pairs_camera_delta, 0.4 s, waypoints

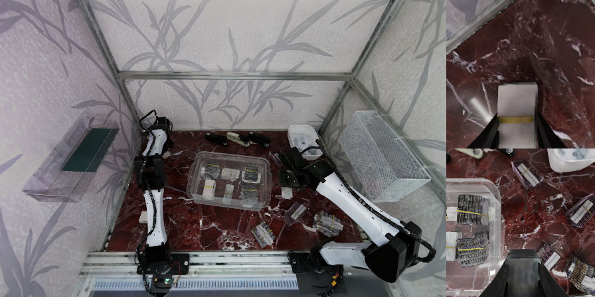R 268 131 794, 5 20 98, 99 10 -8, 31. L -343 17 1067, -31 41 86, 60 -62 51, 45. Camera 883, 1 -63 -77

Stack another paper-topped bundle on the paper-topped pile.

R: position x=+0 y=+0 z=+0 grip=-9 | L: position x=-1 y=-6 z=-9 rotation rx=+0.4 ry=-0.4 rz=+0.3 grip=-45
